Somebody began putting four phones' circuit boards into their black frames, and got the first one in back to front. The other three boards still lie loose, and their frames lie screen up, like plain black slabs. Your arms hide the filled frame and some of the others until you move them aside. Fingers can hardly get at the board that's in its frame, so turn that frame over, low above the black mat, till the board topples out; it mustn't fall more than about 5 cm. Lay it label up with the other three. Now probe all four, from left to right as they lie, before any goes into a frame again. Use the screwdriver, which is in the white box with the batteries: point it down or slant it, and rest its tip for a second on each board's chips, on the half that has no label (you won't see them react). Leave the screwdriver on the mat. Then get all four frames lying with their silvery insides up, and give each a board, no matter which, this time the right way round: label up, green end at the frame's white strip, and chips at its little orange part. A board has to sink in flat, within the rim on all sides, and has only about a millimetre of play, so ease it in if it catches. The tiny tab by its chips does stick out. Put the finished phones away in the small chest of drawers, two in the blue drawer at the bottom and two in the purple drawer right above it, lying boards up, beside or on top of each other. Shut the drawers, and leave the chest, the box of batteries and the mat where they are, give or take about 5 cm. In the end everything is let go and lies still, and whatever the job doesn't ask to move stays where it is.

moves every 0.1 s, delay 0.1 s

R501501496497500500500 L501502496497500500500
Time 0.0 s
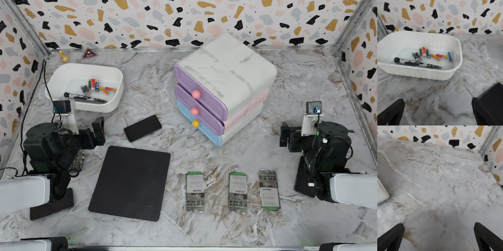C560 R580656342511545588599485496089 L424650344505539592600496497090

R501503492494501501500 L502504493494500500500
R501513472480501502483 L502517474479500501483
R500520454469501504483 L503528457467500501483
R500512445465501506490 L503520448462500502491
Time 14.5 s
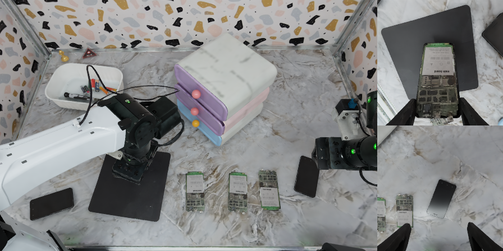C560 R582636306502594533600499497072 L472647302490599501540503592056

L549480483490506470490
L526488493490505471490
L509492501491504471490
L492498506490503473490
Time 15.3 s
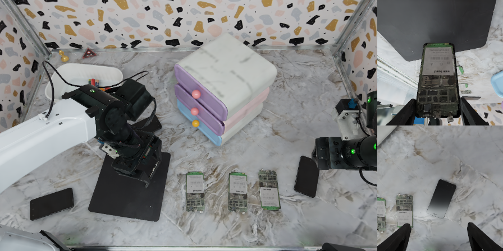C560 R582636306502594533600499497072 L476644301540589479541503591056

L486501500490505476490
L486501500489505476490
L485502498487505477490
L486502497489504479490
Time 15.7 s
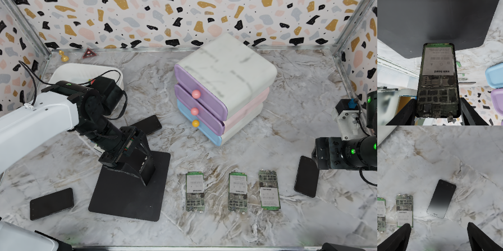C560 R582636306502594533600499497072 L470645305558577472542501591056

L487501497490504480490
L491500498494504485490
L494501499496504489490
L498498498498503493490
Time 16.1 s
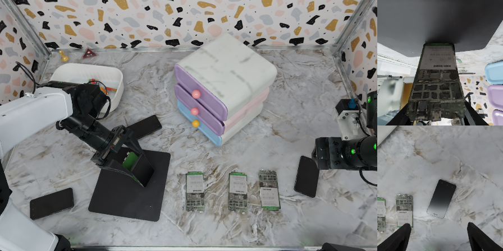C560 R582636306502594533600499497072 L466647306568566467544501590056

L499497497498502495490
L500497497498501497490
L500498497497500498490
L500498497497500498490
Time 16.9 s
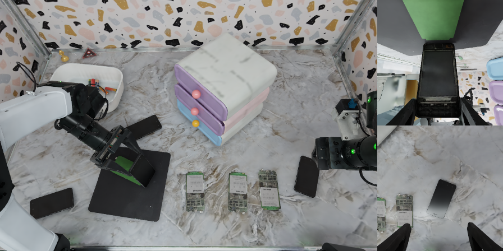C560 R582636306502594533600499497072 L465647305570563465546499589056

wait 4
L502498499500500501490
L503496498501500502490
L504493498503500508490
L504490498506499514490
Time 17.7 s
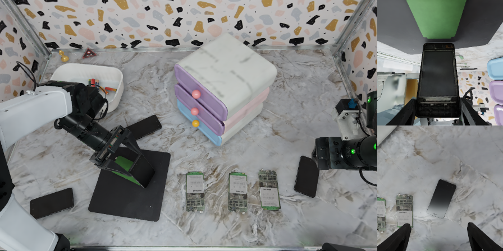C560 R582636306502594533600499497072 L466647305569563464545501589056

L508485497511499521490
L509483498515498526490
L509485499517497532490
L507488500518495535490
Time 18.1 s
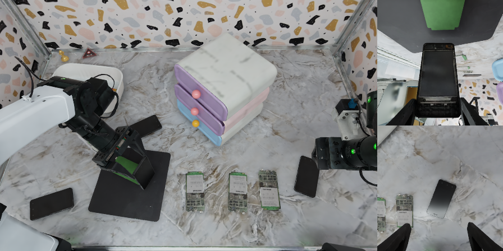C560 R582636306502594533600499497072 L470641301554578468548502587056

L493494509519493538490
L479497517520491540490
L458503532520488542490
L443507542521487543490
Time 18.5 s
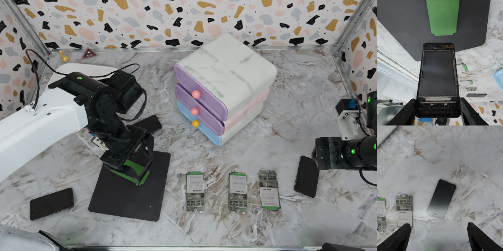C560 R582636306502594533600499497072 L470639302525595482546505589056

L434513549521487544490
L431517553522488545490
L429517556523488545490
L430515558525489544490
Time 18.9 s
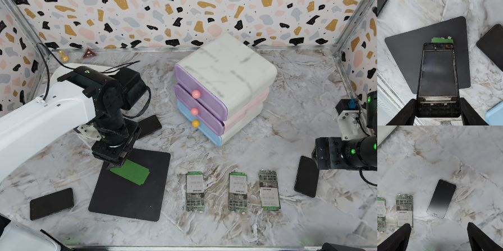C560 R582636306502594533600499497072 L455644312491599494536509593056

L431517559526490544490
L431519557526490544490
L433523552523490543490
L435523549523490542490
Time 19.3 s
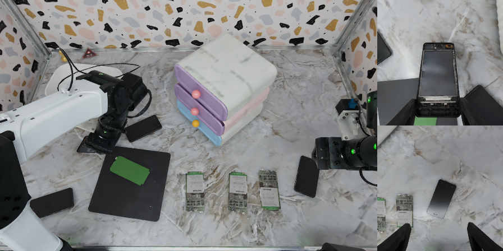C560 R582636306502594533600499497072 L434655326450586505522507597056

L446523541520492536490
L455522533517494530490
L471518523513497520490
L481516516511499514490
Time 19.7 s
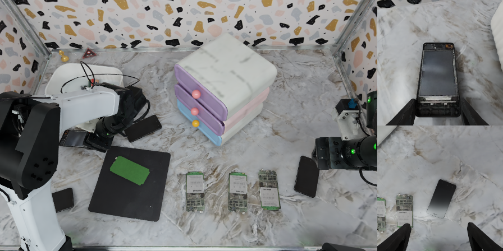C560 R582636306502594533600499497072 L421666334429570506513504599056

L488511510508500510490
L491509508507501508490
L491504506505501508490
L492504504504501507490
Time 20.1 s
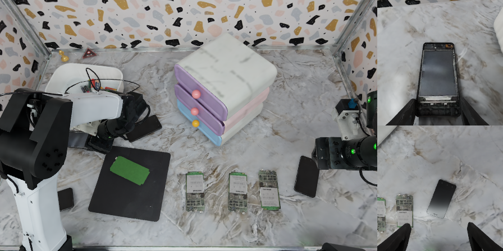C560 R582636306502594533600499497072 L420670335426567507512502599056

L493503503504501506490
L494502503504501505490
L495502503504501505490
L495501503503501504490
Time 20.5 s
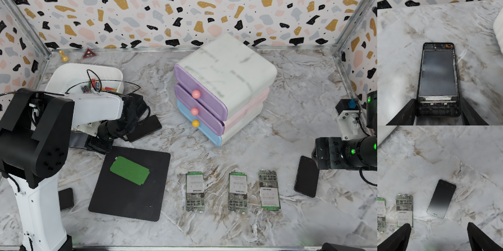C560 R582636306502594533600499497072 L419670335425566508512502599056

L495501503503501504490
L495501503503501504490
L496501503503501504490
L497500503502500503490
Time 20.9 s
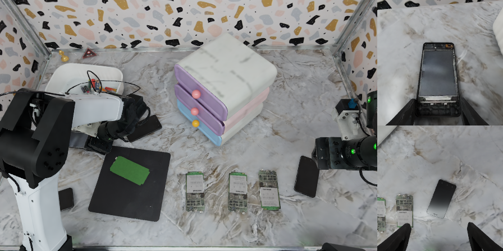C560 R582636306502594533600499497072 L418671335424564509513501599056

L498499502
L498498502
L499498501
L499498502
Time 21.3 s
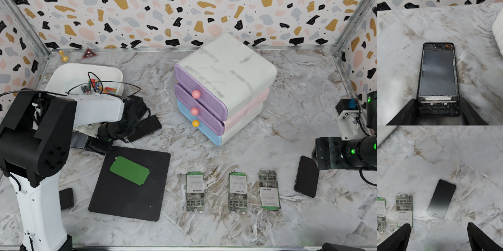C560 R582636306502594533600499497072 L418671335423563509513501599056

L499498501
L499498501
L499498501
hold
L500498501
L501498501
L501498501
L501499501500501500525
L501499500500501500525
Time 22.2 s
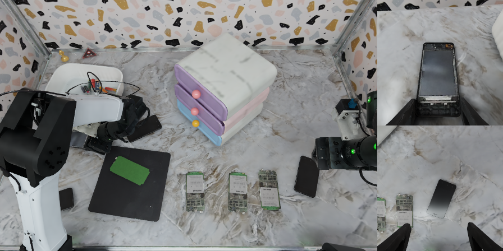C560 R582636306502594533600499497072 L418671336423563510512500599058

L501498500500501500522
L501497500
L501492498
L501486497498500499500
L509480492496501495500
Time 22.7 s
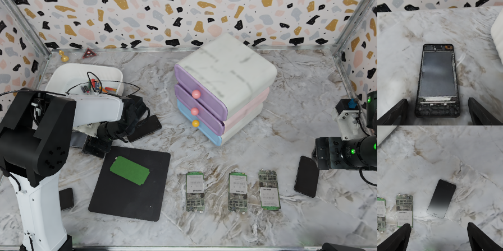C560 R582636306502594533600499497072 L417670335422562509513501599080

L517474487495502489500
L533477479494505478509
L547484472492508469509
L560495462488512462505
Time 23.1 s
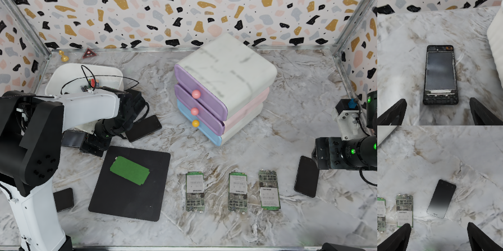C560 R582636306502594533600499497072 L421664334429569510514500599086

L568504455485514458500
L571507453484515456500
L573506454485516455500
L570504459488515457500
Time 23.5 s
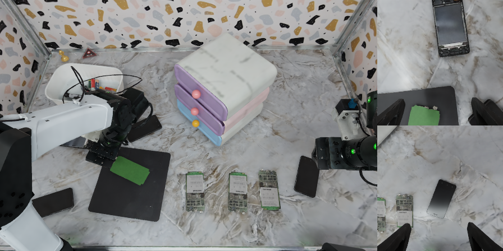C560 R582636306502594533600499497072 L440662321463593508529503596088

L567503462490515459500
L554506472494513467500
L543509481496511474500
L529514490499507483500
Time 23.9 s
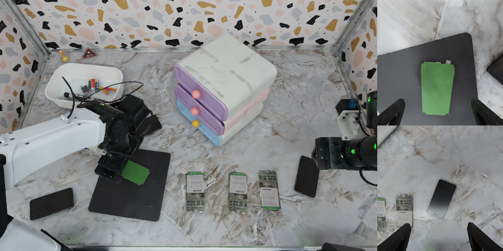C560 R582636306502594533600499497072 L453664312489599503539501592088

L521518496500505488500
L514518497500504492500
L511517496499503494500
L509514495498502495500
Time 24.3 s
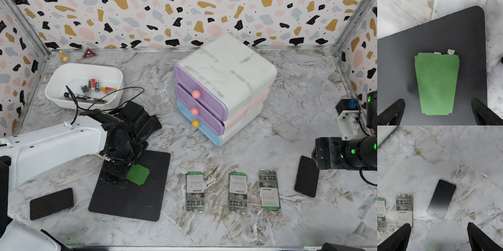C560 R582636306502594533600499497072 L456669310496600502542499591088

L508510493497502496500
L509506494498502495500
L509505494498502495500
L509504495498502495500
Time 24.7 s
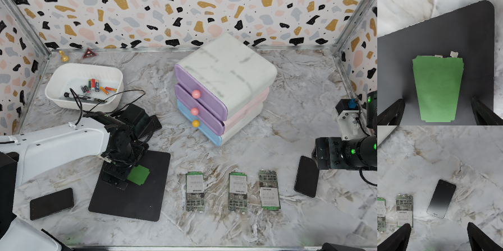C560 R582636306502594533600499497072 L456671310496600502542500591088

L509504495498502495500
L509503495498502495500
L509503495498502495500
L507503495499502496500
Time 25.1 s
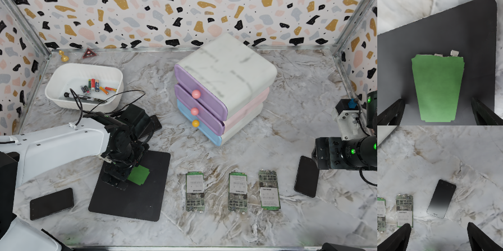C560 R582636306502594533600499497072 L457671309498600501542500591088

L505502496499502497500
L503501498
L502500499
hold
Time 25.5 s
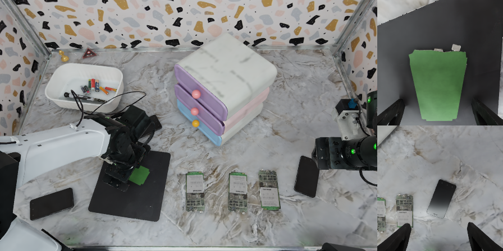C560 R582636306502594533600499497072 L457672309499600500544500590088

hold
hold
L501500499500499499460
L501500499500499499460
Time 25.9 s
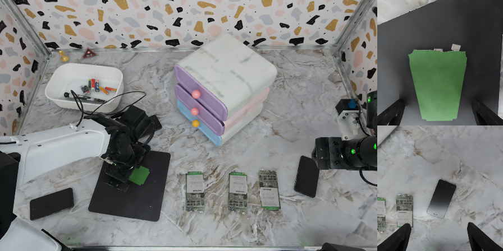C560 R582636306502594533600499497072 L457672308500600500544500590071

L501500501501499500471
L499500501500499501491
R495500498499500503500 L499499501500499501492
R490499497498499506500 L499499501500499501492
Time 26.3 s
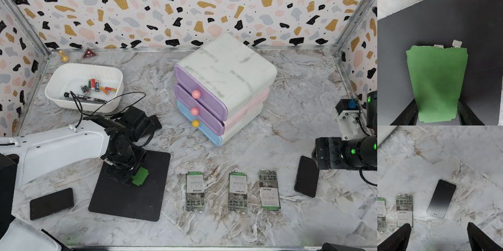C560 R582636306502594533600499497072 L458672308501600500545500590050

R476497492496499515517 L499499501
R463494489494499523517 L499497502500499501460
R454490488493499529510 L498492500
R449487488493499533500 L498487499
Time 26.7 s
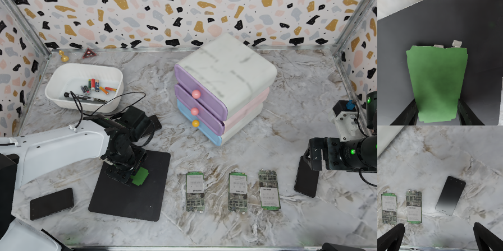C560 R577635304491595530599511497088 L458672308501600500545500590050

R446486489493498534500 L500476496499500500490
R446484490493498535500 L502466494499501498490
R446483492493498535500 L513457496504504489490
R447481493494499535500 L522453497508507481490
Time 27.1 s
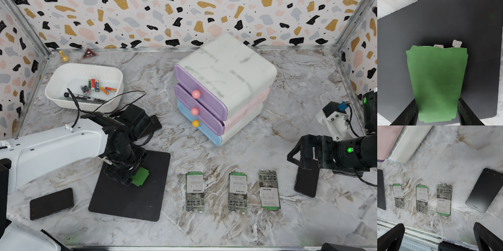C560 R562632302460588524591542496088 L460666307505600500545498589050

R447480493495499535500 L531452493512512473490
R447480493495498535500 L537454488515517468490
R448482493495497535500 L539456483516520466490
R449481494496497535500 L541454484518521464490
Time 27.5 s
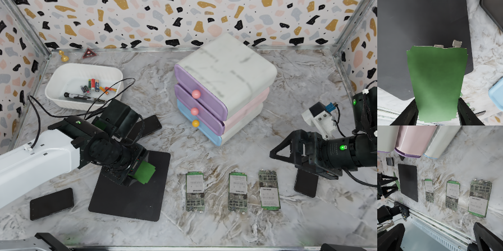C560 R548627301435574519574567495088 L469652302533594510551474582050

R450478496498497535500 L542451487520521463490
R450475497500496535500 L543449488521521462490
R452471498503496534500 L543445488523522461490
R454469497503496534500 L543442488524522460490
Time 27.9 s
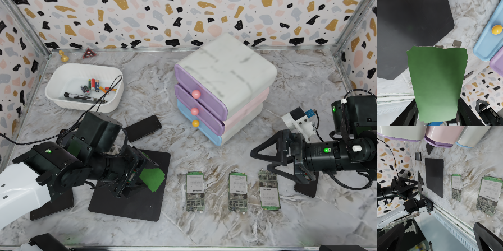C560 R536625299418555516555583493088 L478643297562578514551448568050

R459469496503496531500 L542437487527522459490
R463468495502496529500 L541433486528521458490
R468468494502496527500 L539430484529520458490
R472469493501497525500 L535428483528519458490
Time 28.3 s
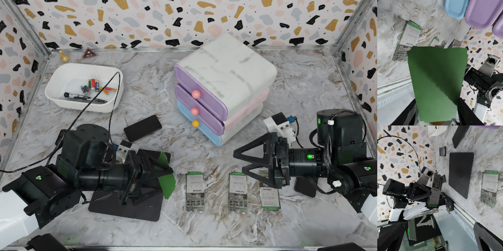C560 R524621297406532514531595493088 L489632290587549510539421547050

R476469492501497524500 L530433483525517461490
R478468491502497523500 L526438483523515463490
R479470491501498522500 L521452486517512470490
R480474492500499521500 L516464489512509477490
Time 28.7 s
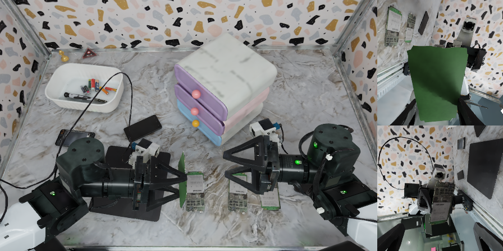C560 R515617293401510510509599488088 L499621283599516498516406529050

R480483495497500518500 L510474494507505485490
R481488497495502515500 L505482497504503490490
R479492499494502511500 L502485500504501493490
R478495501495503507500 L501486501504500494490
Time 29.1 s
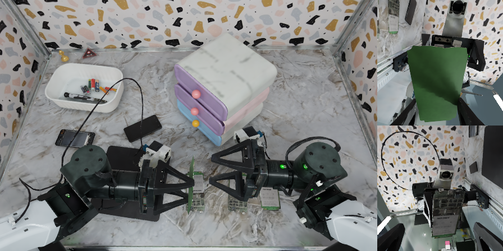C560 R508618291400500507498597477088 L501620281599509493511405529050

R479497502497503504500 L501485502505500494490
R481497503499502502500 L501485502506500494490
R486493504502502503500 L500485502506500495490
R489490504503501503500 L500485502506500495490
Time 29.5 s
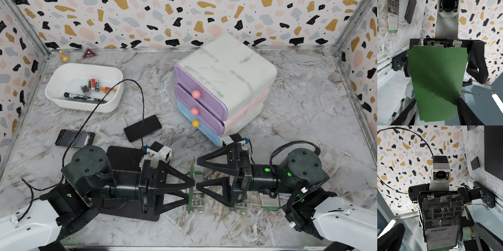C560 R502620290400500506498596471088 L502620281599508493510405530050

R494490503504501503500 L500487502506500496490
R496490502504501503500 L500488502505499496490
R498491502504501503500 L500490501504499497490
R498492501504501503500 L500492501503499498490
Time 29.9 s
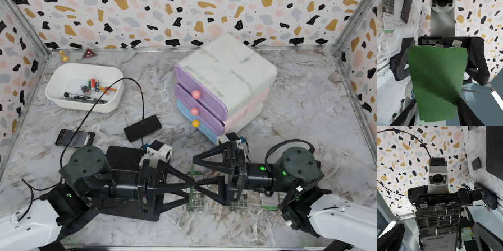C560 R500620291400500506498596471088 L502617281600506493507404526050

R498492501504501503500 L500496502
R498492501503501503500 L500498503
R499493501503501502500 L501499502
R499494501 L501499502
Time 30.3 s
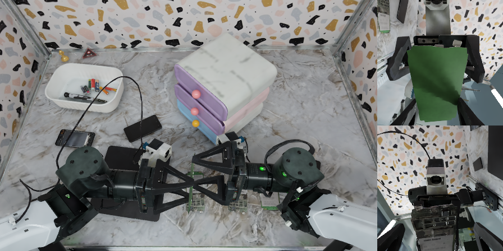C560 R500618291400498507497596473088 L501616281600505493506403525050

R499496501
R500497500
hold
L500502501
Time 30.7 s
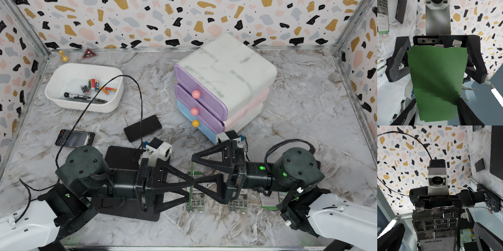C560 R500618291400498507496596473088 L502616281600504493506403524050

L500502501
hold
hold
hold
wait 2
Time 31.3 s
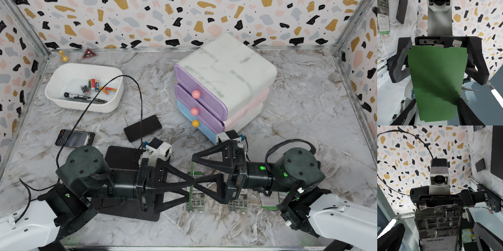C560 R500617291400497507495596474088 L502616281600505493506403525050

hold
hold
R500501500499500500460
R500501500499500500460
R500501500499500500472
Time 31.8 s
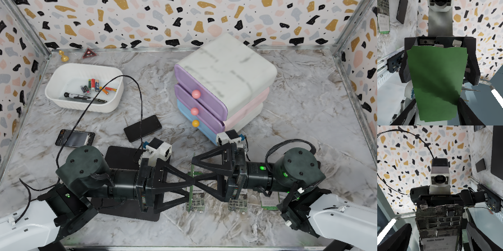C560 R500617291400498507496596474050 L502616281600505493506403525050

R500501500500500500492
R500501500500500500493
R500500500500500500494
R500501500500500500494
R500501500500500500504
L500500500500500500523
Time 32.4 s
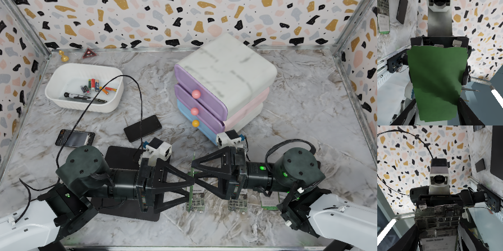C560 R500617291400498507496596474048 L502616281600505493506403525050

L500500499500501500523
R504501500500500500490 L495501500500500500521
R508502501 L490501501
R518518503493504493490 L478511500494501505500
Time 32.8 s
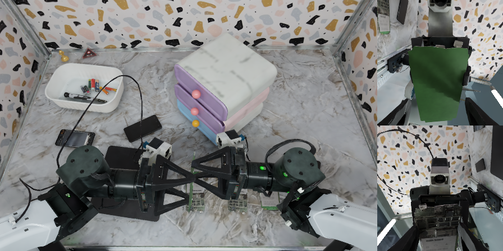C560 R500617291400497508495597474048 L501616282600505494506403525072

R529534505487507486490 L467522497488503511500
R540547509484514480490 L460530501483500516460
R547556512482518475490 L457535504481497519460
R551559514483521471490 L457531513482493521474
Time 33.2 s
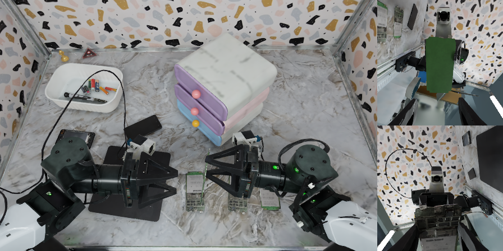C560 R511623296403510522502595468048 L490620287599515500514407534033

R554559515485522468490 L457527519484490522494
R555553518487521465490 L455525526487488524500
R556545521490519463490 L452528530488486526500
R557540522491516461490 L447529539490484529500
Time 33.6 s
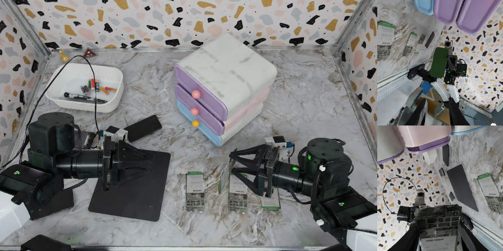C560 R525634304416535541517589458048 L478623299594532513524413544027

R558540520490513460490 L443529544492483531500
R558542519486509459490 L440529549492481533500
R559541517484506459490 L438529550492480533500
R559538516480502459490 L437528549490479533500
